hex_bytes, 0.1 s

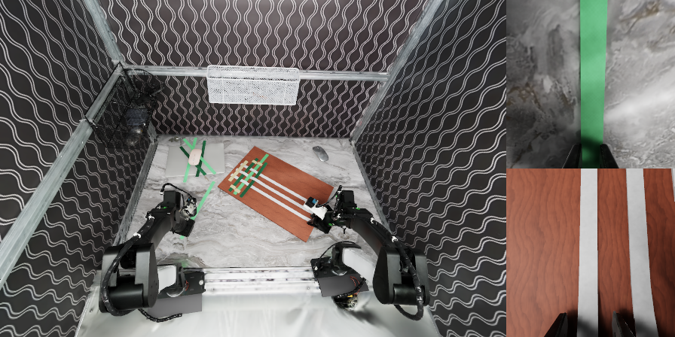R 295 859 370, -48 83 30, 56 1 83, 34. L -242 871 329, 7 97 23, 94 0 -33, 14. Camera 885, 4 80 60, 100 -4 0

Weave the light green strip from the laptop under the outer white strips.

800800800800800800A928038007ED7FE8157FAEC9
